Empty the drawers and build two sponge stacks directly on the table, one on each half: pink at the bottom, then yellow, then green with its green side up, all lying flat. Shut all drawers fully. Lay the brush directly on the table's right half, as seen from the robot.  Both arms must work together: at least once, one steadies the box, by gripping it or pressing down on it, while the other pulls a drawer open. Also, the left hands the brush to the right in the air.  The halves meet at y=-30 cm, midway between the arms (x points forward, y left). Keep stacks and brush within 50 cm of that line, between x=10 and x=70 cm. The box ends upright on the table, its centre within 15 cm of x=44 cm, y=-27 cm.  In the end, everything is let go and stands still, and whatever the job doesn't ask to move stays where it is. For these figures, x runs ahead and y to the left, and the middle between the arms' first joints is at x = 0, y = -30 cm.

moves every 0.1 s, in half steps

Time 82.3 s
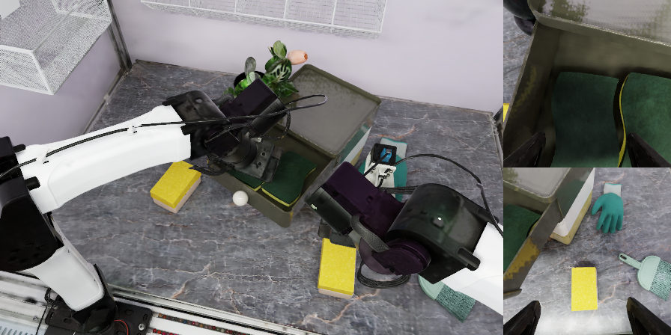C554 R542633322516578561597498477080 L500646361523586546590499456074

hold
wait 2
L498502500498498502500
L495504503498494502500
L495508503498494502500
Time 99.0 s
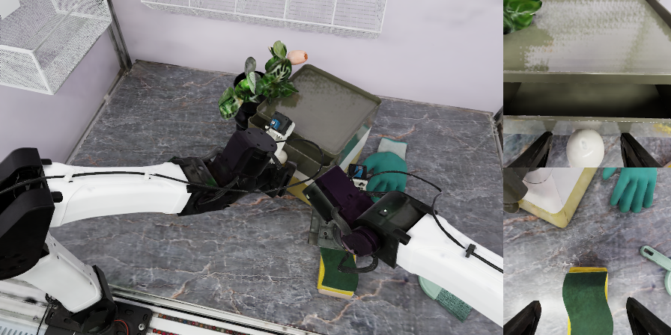C554 R542660329512588546598497480080 L515651367552550569579502439061

R505486495 L540470548505504493500
R503488495 L537470543505504493500
R502488498 L526472531505504493500
R500486500 L515476521505502495500
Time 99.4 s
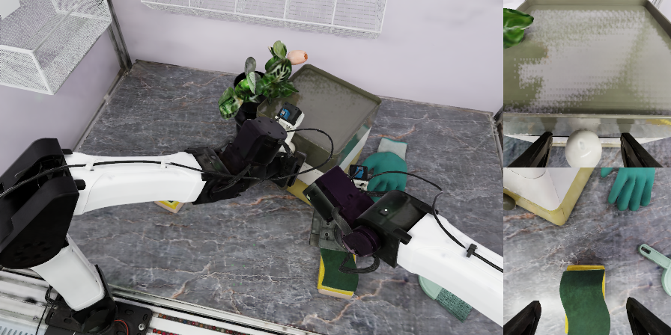C554 R543660328513589544598495480080 L520650371553550569579501438061

R500486502 L509478514505502495500
R500488502 L509478514505502495500
R500492502 L507478515505502495500
L507478515505502495500
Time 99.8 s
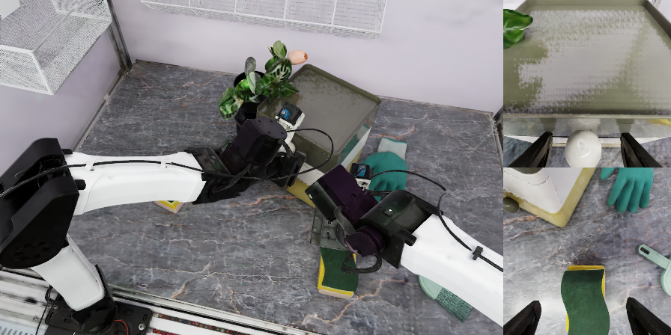C554 R543659328512588546598497480080 L520650371553550568578502438061

L482474486502500498500
L455470457500498500500
L442454435502500498500
L433450423503500497500
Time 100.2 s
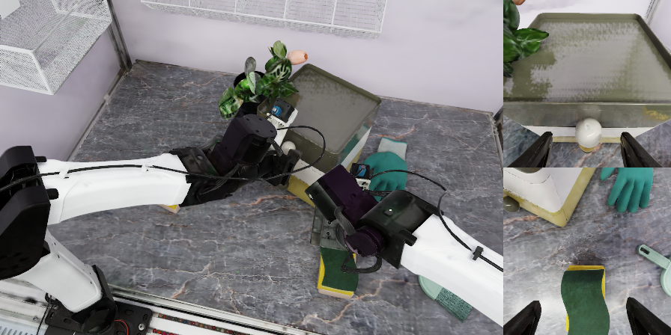C554 R543659328512588546598497480080 L516645369555547569578501438061

L454476441
L469510464495498505500
L478536483490496510500
L480542484491496512500
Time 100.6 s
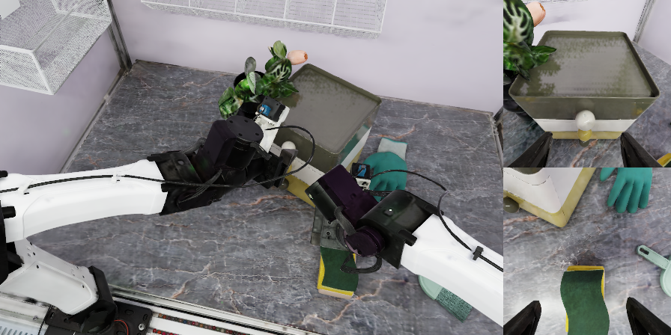C554 R543659329513588546598496480080 L513637363558542570578499437061

L482538486492498512500
L484536485492498510500
L487530487494498510500
L491514490497498505500
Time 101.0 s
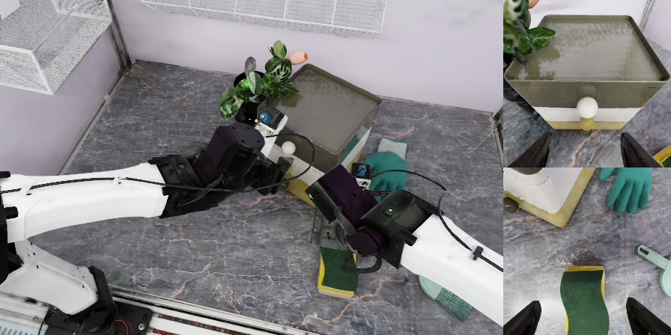C554 R543659329513588546598496480080 L511642362555547569578501438061

L495500495
L496494499
L498492500
L500494500
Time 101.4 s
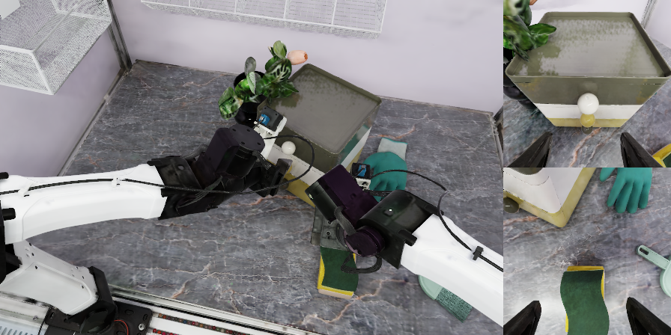C554 R543659329513588546598496480080 L511642361554547570579501438061

hold
hold
hold
L502496502
L502496502
L502496502
L502496502
L502496502
hold
L502496502
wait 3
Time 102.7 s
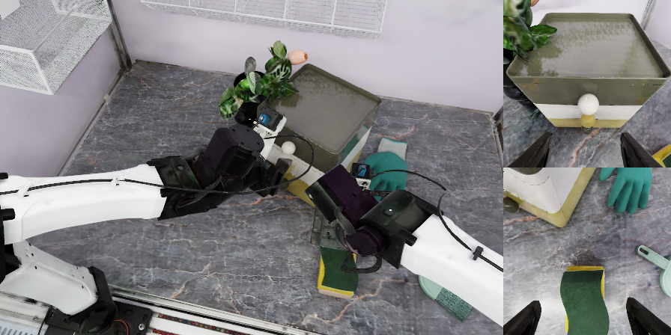C554 R543659329513588546598496480080 L511642361554547570579501438061

hold
hold
hold
hold
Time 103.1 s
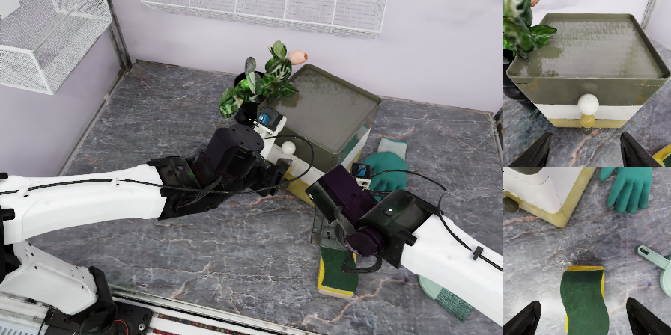C554 R543659329513588546598496480080 L511642361554547570579501438061

hold
hold
hold
hold
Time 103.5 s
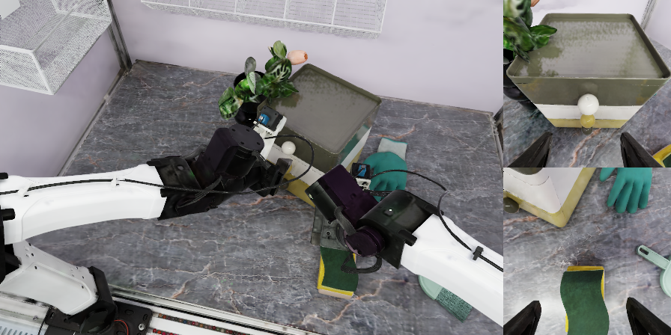C554 R543659329513588546598496480080 L511642361554547570579501438061

hold
hold
hold
hold
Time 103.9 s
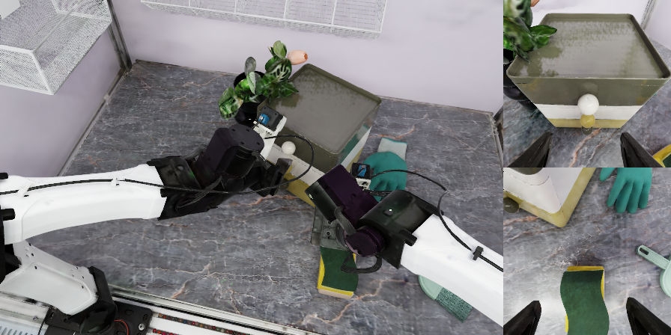C554 R543659329513588546598496480080 L511642361554547570579501438061

done
